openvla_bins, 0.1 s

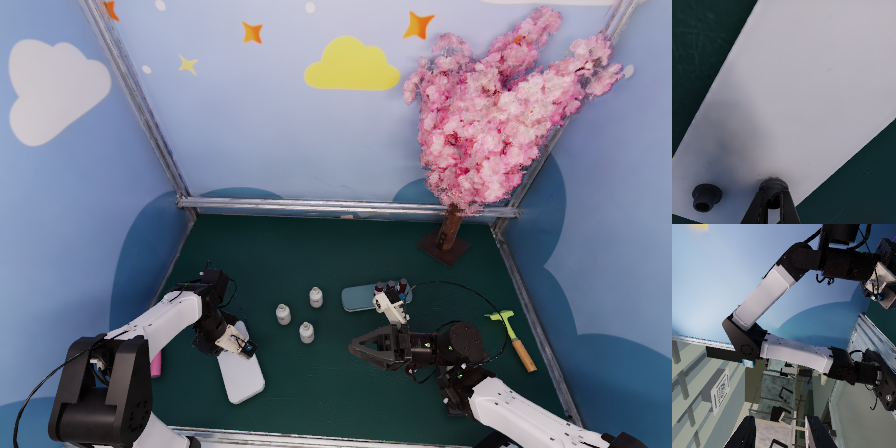R 39 230 582, -99 -7 -8, -11 58 81, 31. L -295 320 814, -1 69 72, -42 65 -63, 10. Camera 860, 0 -68 -73

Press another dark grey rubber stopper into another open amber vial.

128 128 128 128 128 128 88 137 123 127 132 133 118 0
